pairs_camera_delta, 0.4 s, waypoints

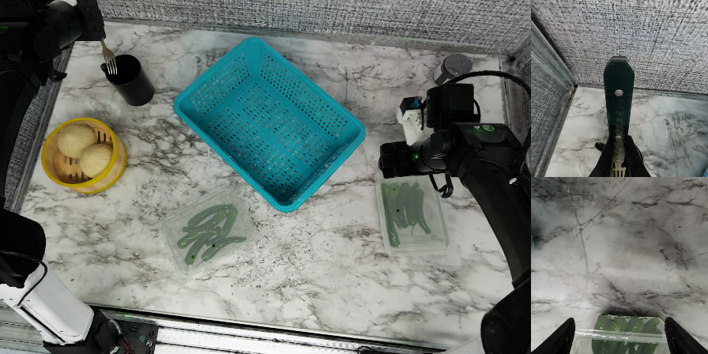R 287 -33 720, -5 6 100, 99 -11 5, 80. L -329 -311 631, -2 -60 80, 100 -1 2, 11. Camera 756, 0 -29 -96

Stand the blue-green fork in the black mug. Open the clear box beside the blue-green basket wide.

R: position x=+90 y=+54 z=-56 rotation rx=+0.0 ry=-8.3 rz=+2.6 grip=-80 | L: position x=+4 y=-26 z=-10 rotation rx=+5.2 ry=+0.7 rz=+0.2 grip=-11
